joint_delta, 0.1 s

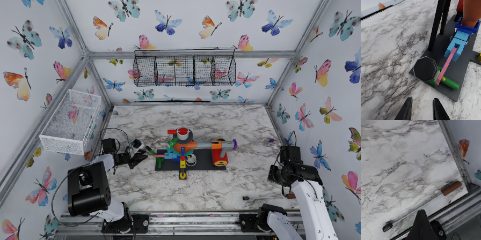R joints -12 48 45 -68 14 11, 154 -377 137, 26 -29 -92, -46 -88 15, 0. L joints 16 88 38 -16 57 62, 304 249 83, 44 -75 -50, -86 -51 1, 29. Camera -114 60 881, 63 0 -77, -1 -100 0

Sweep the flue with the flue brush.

R423503467548503563500 L500500500500500500501
